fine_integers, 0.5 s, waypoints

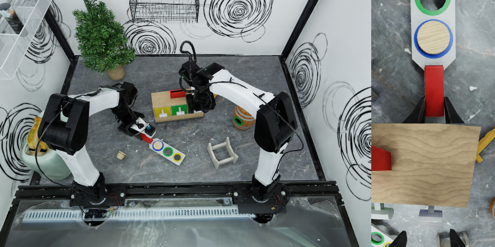R 308 -75 135, 18 4 -98, 19 -98 0, 54. L 244 160 35, -17 -28 -95, -86 52 0, 22. Camera -199 -8 881, 51 -2 -86, -2 -100 1
30822,-7525,13455,-30914,-2992,-2865,5395,24375,15960,3494,13984,-24785,2353,2240

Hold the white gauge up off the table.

31622,-7670,13918,-30959,-2086,-3321,5436,23905,15974,1099,13900,-24597,2367,0
